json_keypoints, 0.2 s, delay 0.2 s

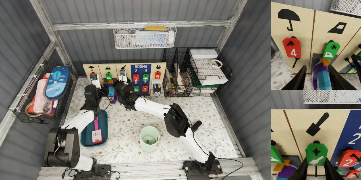R 499 118 238, 99 -2 -16, -2 -100 -2, 35. L 470 257 235, 97 -10 -22, -7 -99 13, 50. Camera -112 57 900, 61 -1 -79, -4 -100 -2
{"right": {"points": [381.0, 121.1, 256.9, 500.2, 146.2, 238.4, 498.8, 90.8, 237.5]}, "left": {"points": [353.3, 269.5, 260.5, 467.4, 223.0, 239.4, 472.4, 291.9, 230.0]}}

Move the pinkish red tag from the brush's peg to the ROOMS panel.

{"right": {"points": [381.2, 119.8, 255.1, 499.7, 127.3, 234.9, 499.3, 107.3, 235.0]}, "left": {"points": [353.1, 269.0, 260.8, 467.2, 222.5, 239.6, 472.1, 292.0, 230.2]}}
